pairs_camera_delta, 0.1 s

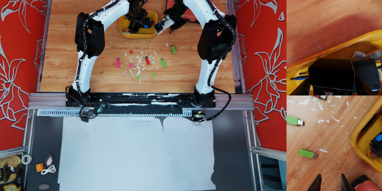R 134 -347 806, -18 24 96, -59 -80 9, 30. L -32 -446 881, 12 -20 97, 91 42 -3, 70. Camera 843, 0 -19 -98

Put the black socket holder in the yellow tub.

R: position x=+0 y=+0 z=+0 rotation rx=+0.1 ry=+0.0 rz=+0.0 grip=-1 | L: position x=-10 y=+11 z=-4 rotation rx=-3.1 ry=-1.4 rz=+0.0 grip=-1
